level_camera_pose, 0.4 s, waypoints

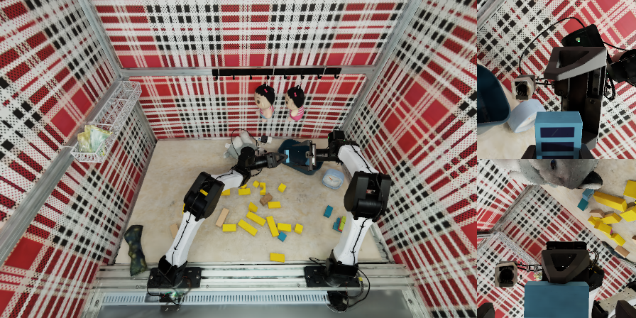R 257 685 573, -93 30 23, 3 66 -75, 86. L 205 685 566, 98 -9 19, 6 -75 -65, 28. Camera 888, 0 78 63, 100 1 0
R564671393407530523503566425086 L551671392598491519506425435028

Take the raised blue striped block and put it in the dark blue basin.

R557671393407531522504566425086 L551671391598492520506424435017
